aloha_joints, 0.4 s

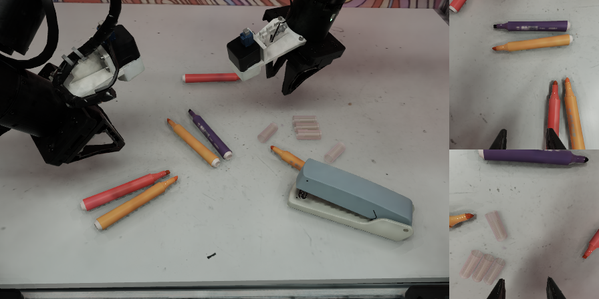R joints 30 105 78 -52 -6 -93, 321 -96 85, 12 20 -97, 82 53 21, 37. L joints -34 54 26 -23 7 20, 202 136 85, 43 -46 -78, -81 -57 -12, 31. Camera -142 9 411, 70 -4 -71, -2 -100 3
[-0.599, 0.947, 0.451, -0.400, 0.127, 0.351, 0.34, 0.526, 1.828, 1.364, -0.903, -0.110, -1.627, 0.40]

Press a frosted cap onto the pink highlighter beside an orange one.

[-0.662, 1.026, 0.493, -0.454, 0.111, 0.369, 0.34, 0.642, 1.839, 1.370, -0.919, 0.008, -1.808, 0.40]
